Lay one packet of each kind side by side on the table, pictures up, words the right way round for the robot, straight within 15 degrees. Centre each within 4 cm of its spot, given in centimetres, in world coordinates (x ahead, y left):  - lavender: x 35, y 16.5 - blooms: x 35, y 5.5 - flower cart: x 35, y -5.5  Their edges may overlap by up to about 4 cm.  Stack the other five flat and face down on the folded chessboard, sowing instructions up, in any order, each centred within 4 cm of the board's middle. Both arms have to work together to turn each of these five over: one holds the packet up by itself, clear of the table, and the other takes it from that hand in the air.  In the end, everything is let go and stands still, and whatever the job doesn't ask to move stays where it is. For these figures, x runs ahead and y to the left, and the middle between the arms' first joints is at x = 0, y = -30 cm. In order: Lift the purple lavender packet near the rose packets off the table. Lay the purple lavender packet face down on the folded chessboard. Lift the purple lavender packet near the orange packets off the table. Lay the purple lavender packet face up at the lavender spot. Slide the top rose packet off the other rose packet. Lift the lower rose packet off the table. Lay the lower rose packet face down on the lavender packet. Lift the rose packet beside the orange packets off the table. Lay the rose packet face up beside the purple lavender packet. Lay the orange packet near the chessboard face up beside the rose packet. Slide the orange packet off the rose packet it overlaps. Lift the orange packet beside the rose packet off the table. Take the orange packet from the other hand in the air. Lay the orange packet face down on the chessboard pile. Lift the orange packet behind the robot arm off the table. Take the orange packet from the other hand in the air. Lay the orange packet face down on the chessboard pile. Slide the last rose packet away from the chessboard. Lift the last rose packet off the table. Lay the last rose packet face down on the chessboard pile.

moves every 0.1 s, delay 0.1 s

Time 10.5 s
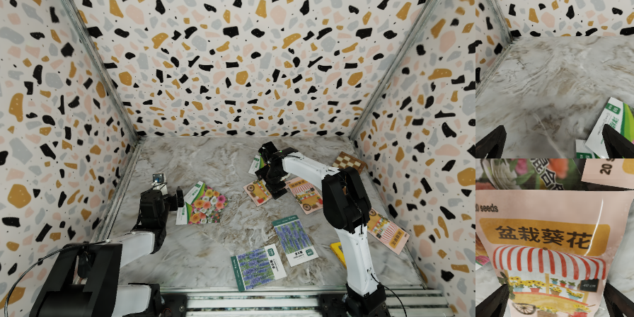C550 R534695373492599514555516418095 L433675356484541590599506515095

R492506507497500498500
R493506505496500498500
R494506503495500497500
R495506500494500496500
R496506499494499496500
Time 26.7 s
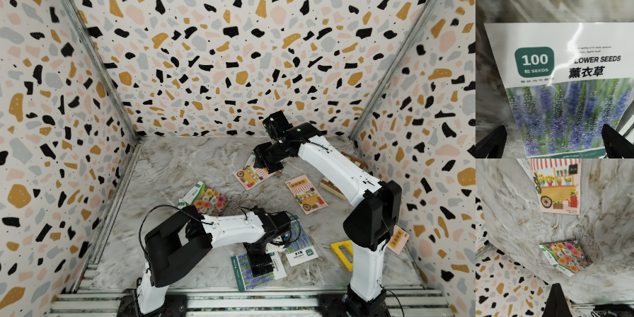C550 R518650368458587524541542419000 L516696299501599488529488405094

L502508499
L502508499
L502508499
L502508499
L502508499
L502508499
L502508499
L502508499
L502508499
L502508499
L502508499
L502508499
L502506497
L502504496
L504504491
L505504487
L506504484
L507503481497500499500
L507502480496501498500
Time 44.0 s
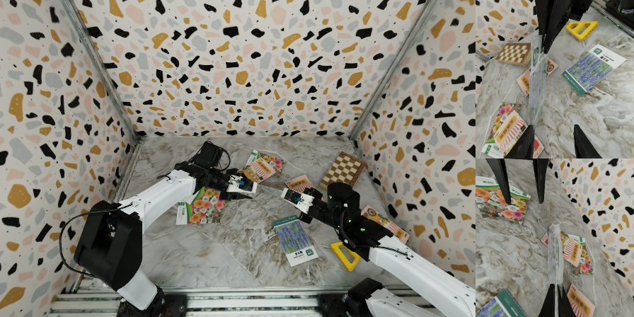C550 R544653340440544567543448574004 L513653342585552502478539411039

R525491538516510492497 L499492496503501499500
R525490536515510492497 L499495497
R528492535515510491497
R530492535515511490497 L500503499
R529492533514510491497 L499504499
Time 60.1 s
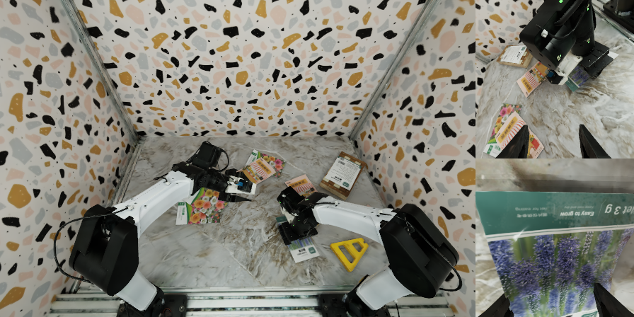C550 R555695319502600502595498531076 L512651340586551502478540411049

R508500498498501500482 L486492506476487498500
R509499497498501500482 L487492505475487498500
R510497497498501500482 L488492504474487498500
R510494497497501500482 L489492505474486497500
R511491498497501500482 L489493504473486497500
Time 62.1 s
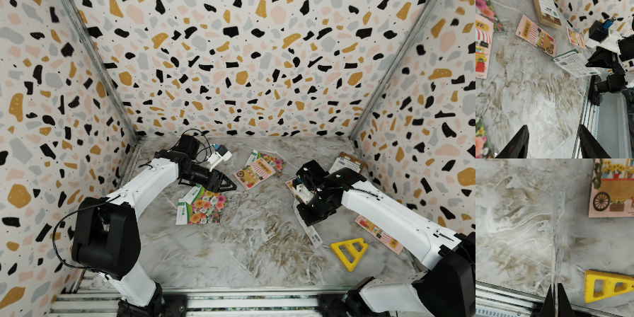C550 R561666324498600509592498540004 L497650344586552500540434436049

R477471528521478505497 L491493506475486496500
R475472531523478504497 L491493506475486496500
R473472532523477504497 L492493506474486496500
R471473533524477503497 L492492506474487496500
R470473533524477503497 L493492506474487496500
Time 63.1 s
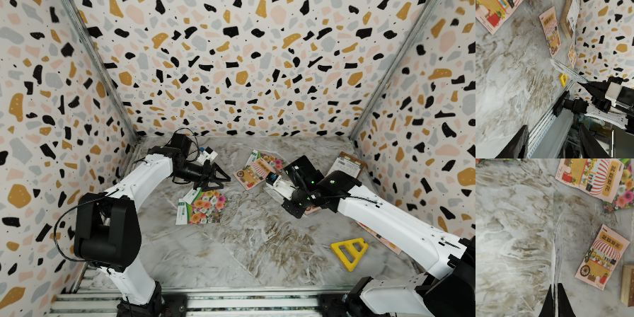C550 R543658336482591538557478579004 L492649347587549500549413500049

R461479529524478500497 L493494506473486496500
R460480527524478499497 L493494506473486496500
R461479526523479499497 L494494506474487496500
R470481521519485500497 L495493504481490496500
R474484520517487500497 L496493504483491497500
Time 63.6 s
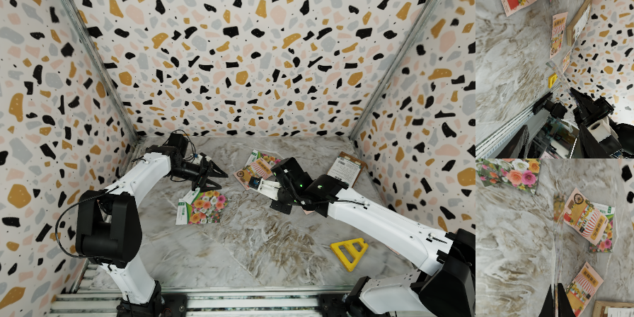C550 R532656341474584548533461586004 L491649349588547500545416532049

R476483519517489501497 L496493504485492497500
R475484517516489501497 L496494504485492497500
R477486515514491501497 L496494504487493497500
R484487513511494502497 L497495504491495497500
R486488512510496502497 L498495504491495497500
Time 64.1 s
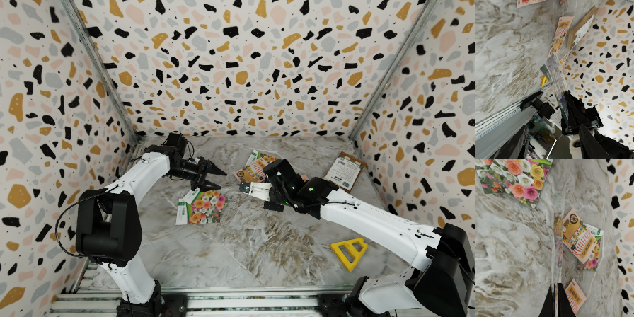C550 R524655344469578553517449584004 L490649350589546500539424551049

R487488512510496502497 L498495504490494497500
R485489511510495502497 L497496505488494497500
R485490511510495502497 L497497506488493497500
R487489511509496502497 L497497505490495497500
R490490510507498503497 L499496505490494497500
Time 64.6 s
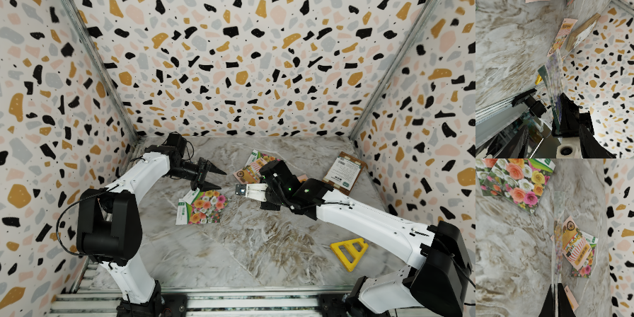C550 R521655345467576556510444582004 L490649350589545500535430563049

R493490509506499503497 L500497505489494497500
R494489509506500504497 L500496505491495497500
R494489509506500504497 L499497504494496498500
R494489509506501504497 L499497503497498498500
R495491507505501503497 L499497502
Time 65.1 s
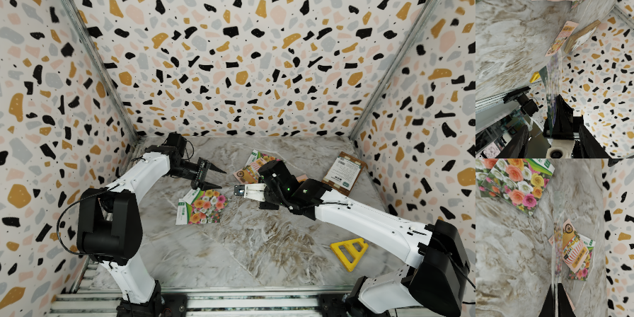C550 R520655346466575557508442581004 L490649351590544501531436571049

R497493505503501503497 L499497502
R498496502 L499497502
R499498501 L499498502
L499498502
L499498502
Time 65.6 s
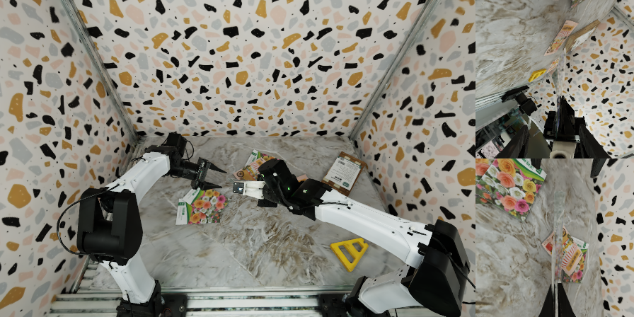C550 R519653347464572560510439579004 L490648351590543501530437572049

L499498501
L500498501
hold
hold
hold
hold
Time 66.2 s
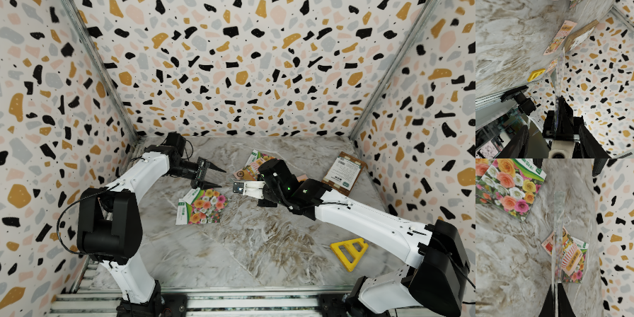C550 R519653347464571560510439579004 L490648352590543501529437572049

hold
L509504500
L517506501
L518508500
L519511498499500501495
L516512498499499501495
L514512499
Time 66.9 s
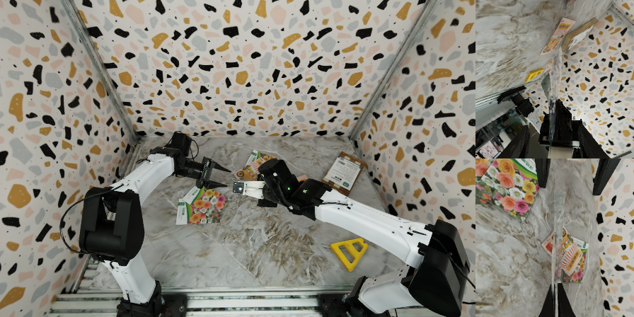C550 R519653347464571560511439579004 L495649353591541501528436571046

L512511499
L510509500
L507507500
L507509499500499503491
L507510498500499503491
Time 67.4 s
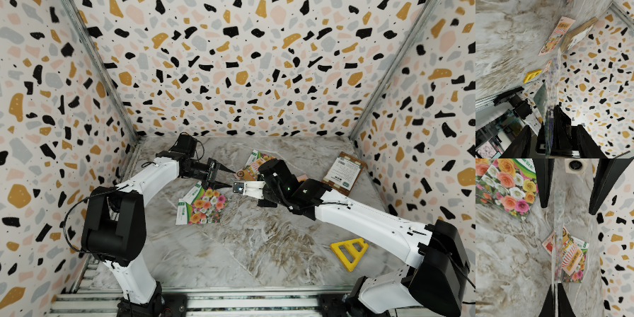C550 R519653347464572560511440579004 L498650353591540501527436572043

L508511497500500503494
L506511497499500503483
L503510498500499503491
L502510498499499503492
L501510498500499503500
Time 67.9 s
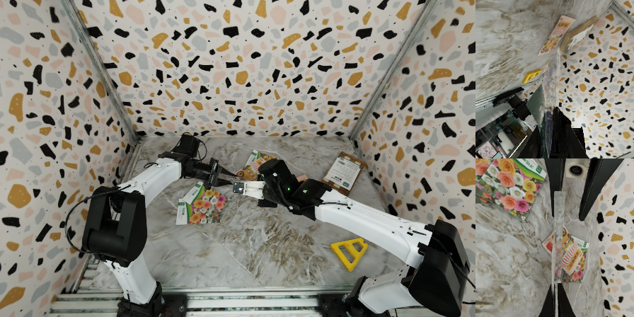C550 R519653347464572560511440579004 L500650353591540501527436572023

L501510497499499503500
L501509498
L501507498
L501504499
L500502499500500501491
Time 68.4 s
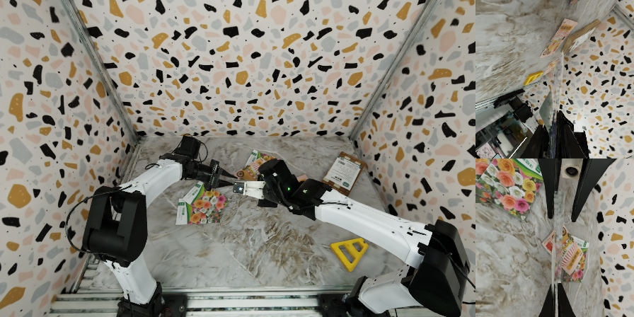C550 R519653347464572560511440579004 L501652353591542502528437572020

L500501499500500500491
L500500499500500500488
L500499499500500500490
L500498500501500500494
L500498500500500500495
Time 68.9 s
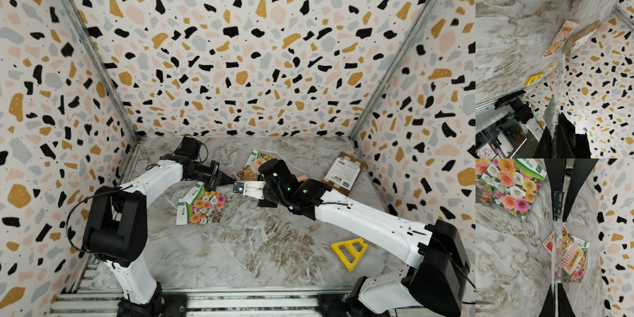C550 R519653347464572560511440579004 L501653353590543502528437572005

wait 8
R500499500500500500537
R500499500500500500537
R500499500500500500525
L500498501
L500498501
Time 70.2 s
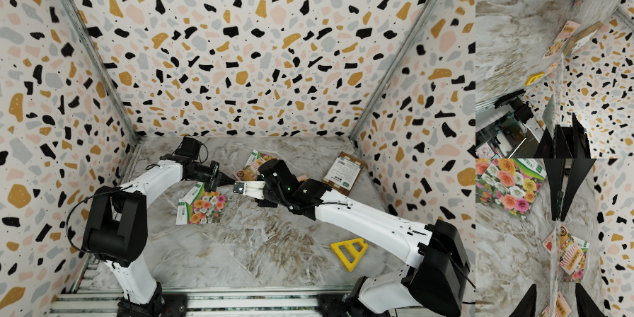C550 R519653347464572560511440579040 L501653352590543501528438573004

L500498501
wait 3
R502494495
R505488491
R509479484
R512474478
R509481483 L488501506503497501496
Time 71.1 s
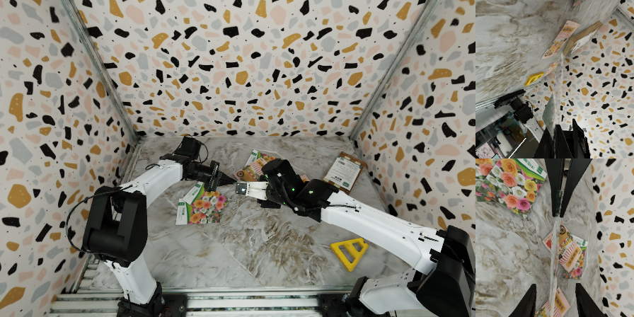C550 R521649344464572560510439579040 L501653352590543501528438573004

R505490491 L475502511505493502496
R501499498 L463504514507489504496
L454507515508486506496
R498500502 L453511513507485507496
R498500502 L468511508505490505496
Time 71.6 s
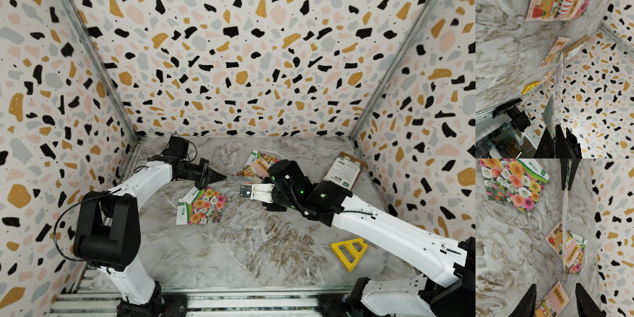C550 R523646340463572559509440579040 L490653357588545514522434572004

R498499503 L468511507505490506496
R498501502 L464511507505489506496
R498502502 L456511507506487507496
R499503501 L450511507506485508496
L451512505506486508496
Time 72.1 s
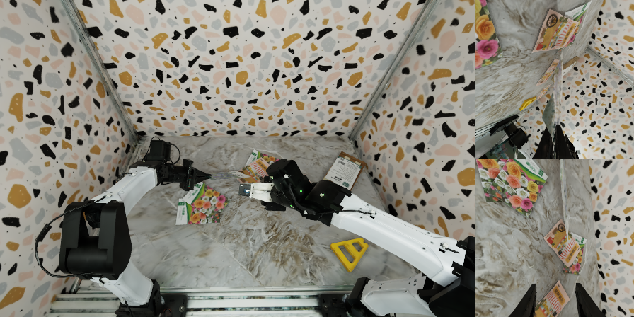C550 R523645341464572559511440579040 L476655360581549530515431571004

L453512503506486508496
L453513501506486509496
L452513499505485509496
L453512498505486509496
L452512497505485510496
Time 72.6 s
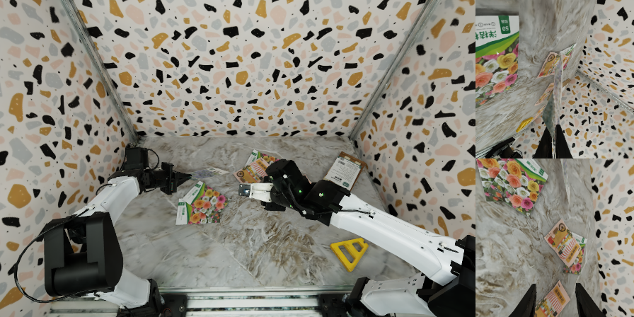C550 R523646341464572559511440579040 L458657361569554549508427568004

L453512495505485510496
L454512493504486510496
L454512492504486510496
L453513490503485510496
L455514489503485510496
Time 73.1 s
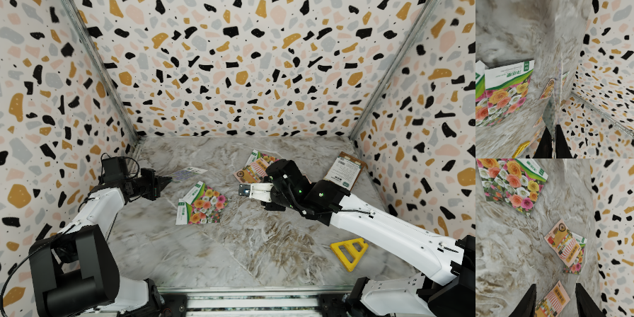C550 R523646341464572559511440579040 L440659358552557563503424565004

L455514487502485511496
L455514485502485511496
L457513484502486511496
L457514482502485511496
L458514480501485511496
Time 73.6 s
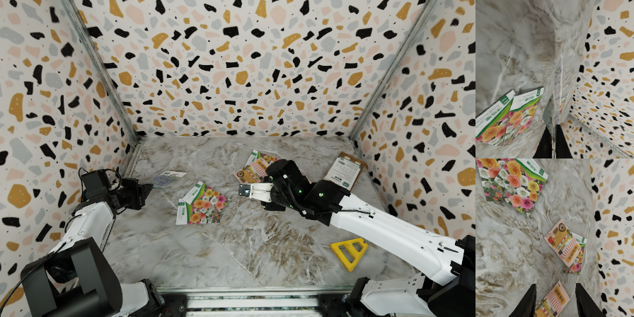C550 R523646341464572559511440579040 L423663353532560573498423564004

L460514480501485510496
L460515478500485511496
L460516477500485511496
L462517476500485511496
L465518477500486510496
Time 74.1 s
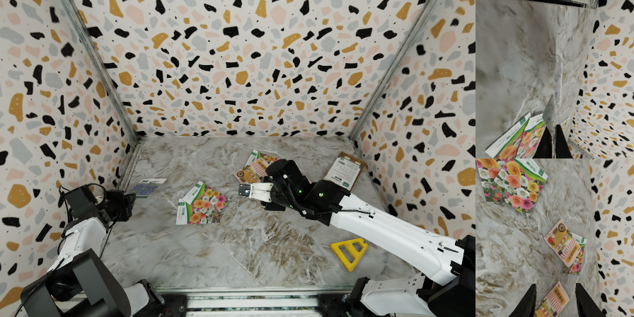C550 R523645341464572559511440579040 L409667345511562578494422562004

L468518477499487510496
L477521485500491508496
L486524492500495506496
L493524497500498505496
L494524499500499503496
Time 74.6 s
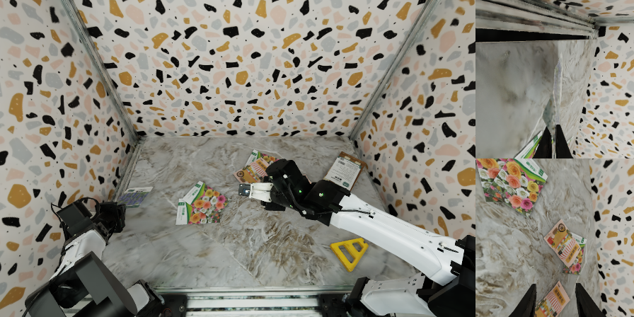C550 R523645341464572559511440579040 L401673339497562578492422562004

L495526497500499503514
L496530494500499502508
L496533492500499502517
L496532492500499502510
L497530493501499503516
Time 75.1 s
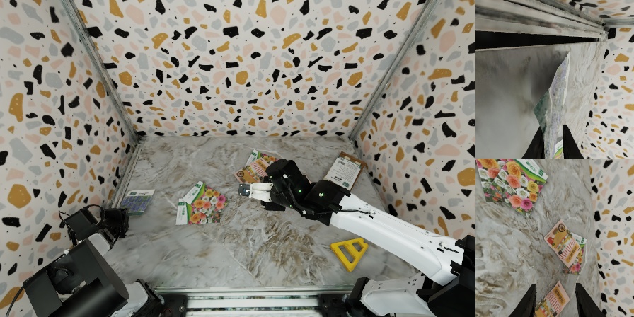C550 R523645341464572559511440579040 L400683337496563577492423563020

L498528494502500503510
L499518481502500503506
L500507468502500502500
L501500473502501502500
L506492474501502502500
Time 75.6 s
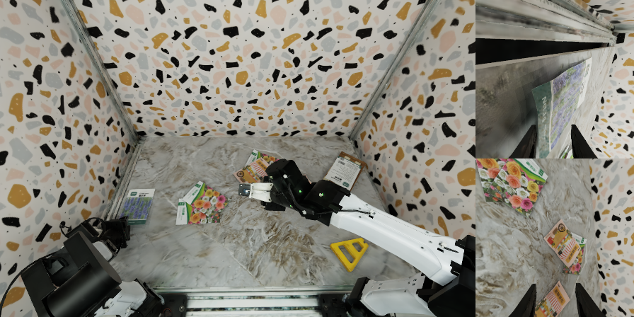C550 R523645341464572559511440579040 L398690330493562578491422562033

L511492474499504499500
L513497476498503497500
L513497481497503496500
L515497488497503495500
L512492490497502495500
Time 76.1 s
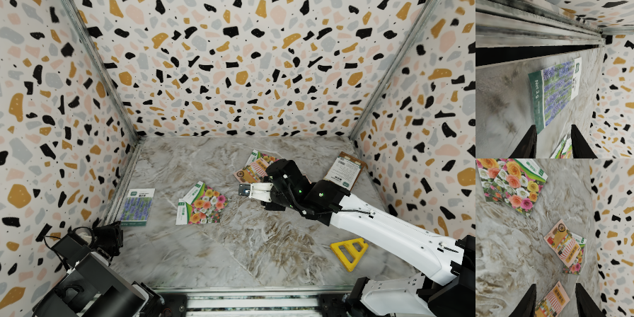C550 R523645341464572559511440579040 L398684324490560579495420560033

L506489492498501497500
L504492493498501497500
L505497493498501496500
L506498494498501496500
L505497495499501497500
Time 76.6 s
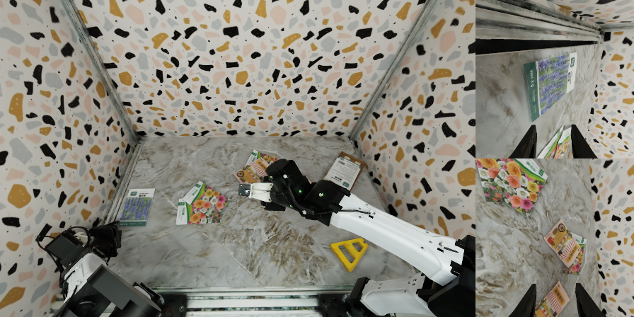C550 R523645341464572559511440579040 L400678322493561579495421561033

L503495496
L502495496
L502497496
L502500497
L502502498
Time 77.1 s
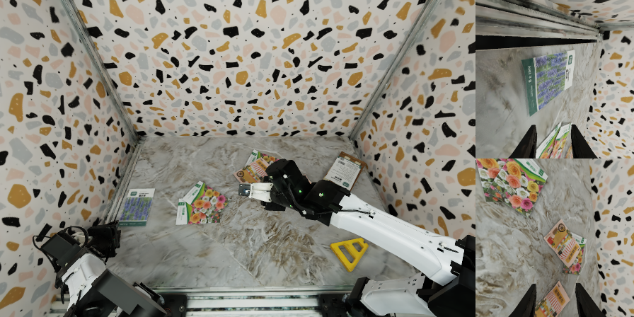C550 R523645341464572559511440579040 L401676321494562578494421561033

L501502498
L501502499
hold
hold
hold
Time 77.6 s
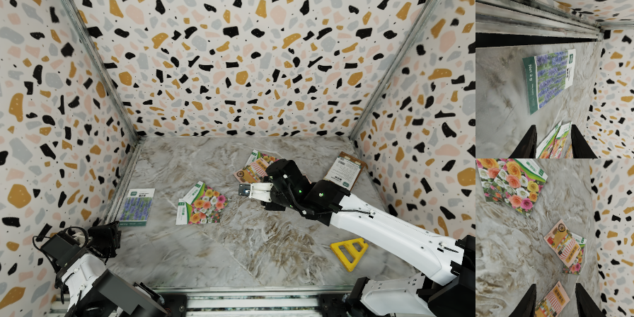C550 R523645341464572559511440579040 L401676321494562578494421562033

hold
L500502499
L500502499
hold
hold
hold
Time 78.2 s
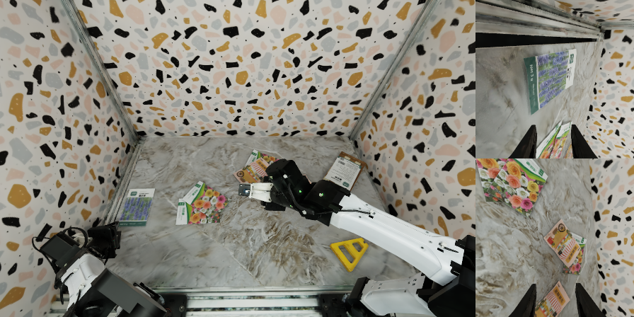C550 R523645341464572559511440579040 L401676320495562578494421562033

hold
L505496509497503498540
L510493517494506496540
L517491527489509495540
L522493530486509494522
L520500522486506494512
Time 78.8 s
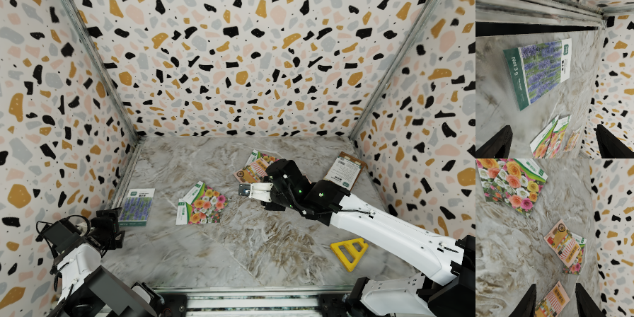C550 R523645341464572559511440579040 L404673327504565576499424565088

L521505519484504494500
L524507518482505495500
L524506518483505497500
L526505518484505499500
L528507516483504500500
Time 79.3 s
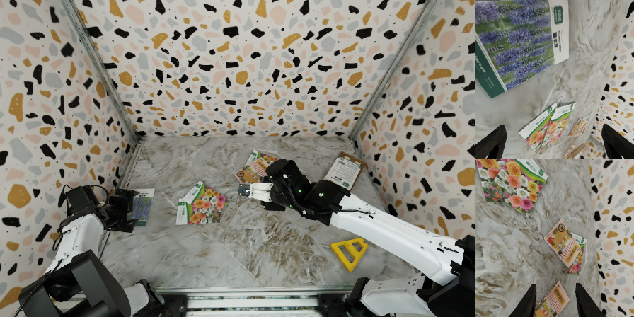C550 R523645341464572559511440579040 L415671339518576563506436576094

L528508515483505500500
L529509514483505502500
L531510512483505504500
L533510511484505505500
L534510510484505506500
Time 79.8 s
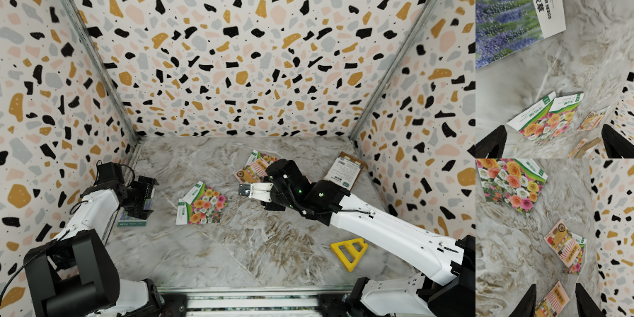C550 R523645341464572559511440579040 L429672348525585546519449584094

L533511508485504507500
L535512507485505508500
L522510501488502506500
L521511499489502508500
L525512498489502509500
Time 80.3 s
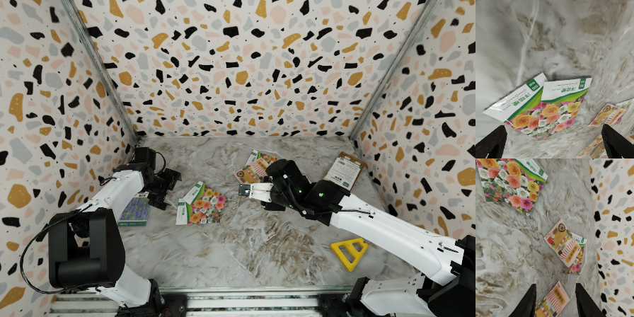C550 R523645341464572559511440579040 L444675353525592531533462586094

L533513501489505511500
L525511500491503508500
L521512497492502509500
L518512495492501510500
L521513496492502511500
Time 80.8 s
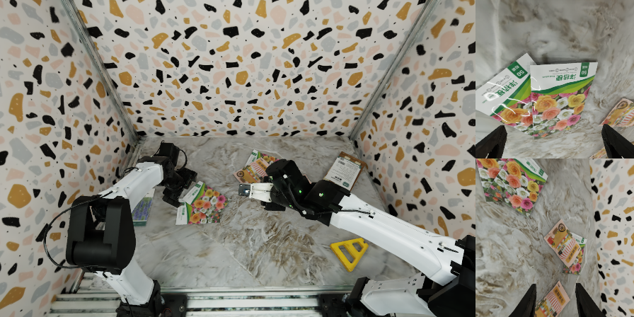C550 R523645341464572559511440579040 L456678355521596521543472585094

L522512496493503510500
L513511495494501508500
L507510495495499508500
L505510494495499508500
L505509495496499507500
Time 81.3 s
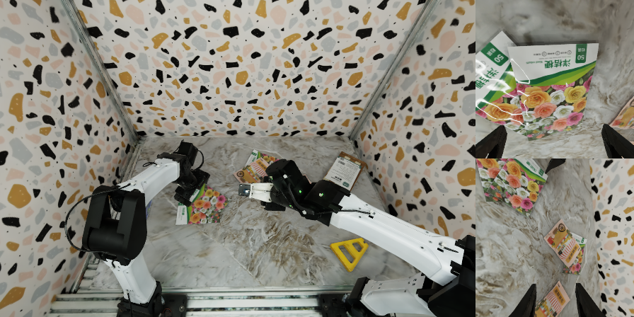C550 R523645341464572559511440579040 L465681356516597516551478583094

L504509495497499507500
L503509495497499506500
L503508495497499506500
L504508496497500506500
L502507496497499506500
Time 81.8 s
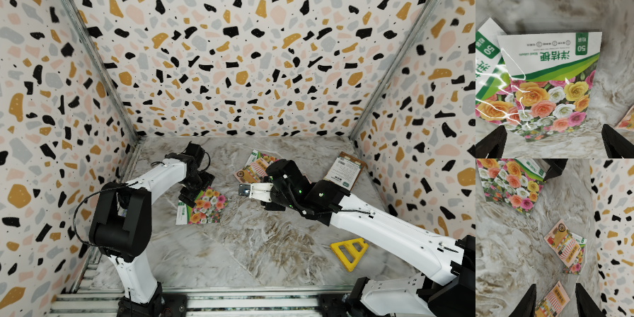C550 R523645341464572559511440579040 L469683355514598514554481582094

L499506496497498506500
L497505495498498505500
L496505495498498505500
L496505495498498505500
L496504495498498505500
